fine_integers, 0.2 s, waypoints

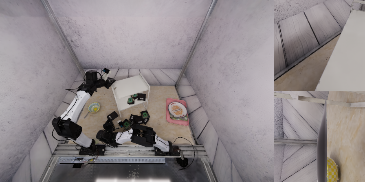R 213 182 125, 97 19 -15, -12 -16 -98, 5. L 450 143 372, 69 -64 -35, -68 -73 0, 12. Camera -129 -63 893, 66 1 -75, 1 -100 0
21324,18158,12505,-15069,10786,-10954,532,45021,14305,37199,21316,-8309,14744,1233

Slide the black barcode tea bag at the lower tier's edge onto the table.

18735,17106,13264,-15467,10571,-9216,0,44552,14474,34255,22044,-8078,13541,1208
